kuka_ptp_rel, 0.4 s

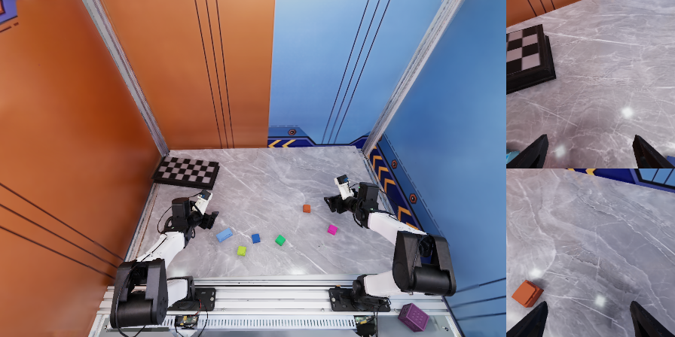R joints -7 84 38 4 -23 -20, 381 -287 97, 73 29 -62, 38 -92 1, 81. L joints 4 71 25 5 21 24, 324 263 85, 73 -32 -61, -46 -88 -9, 83. Camera -121 59 900, 64 1 -77, 1 -100 -1

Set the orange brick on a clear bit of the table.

R: PTP_REL {A1 0.02, A2 6.07, A3 12.48, A4 -19.47, A5 -5.68, A6 -16.85}
R: GRIP(72.2)
L: PTP_REL {A1 -0.61, A2 -0.30, A3 6.40, A4 -18.83, A5 6.43, A6 15.06}
L: GRIP(74.6)
